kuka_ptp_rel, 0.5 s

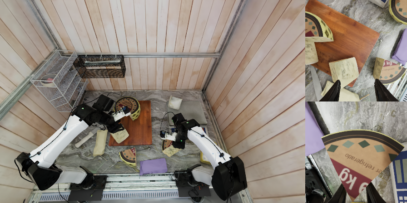R joints 20 70 52 -67 -7 -53, 180 -216 108, 2 15 -99, 96 -28 -3, 28. L joints -31 80 84 -69 13 26, 250 110 237, 23 -40 -89, -87 -49 0, 57. Camera -114 -66 890, 63 -2 -77, -2 -100 0

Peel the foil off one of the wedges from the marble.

R: PTP_REL {A1 2.86, A2 1.53, A3 6.04, A4 -4.08, A5 0.33, A6 2.86}
R: GRIP(28.4)
L: GRIP(56.6)
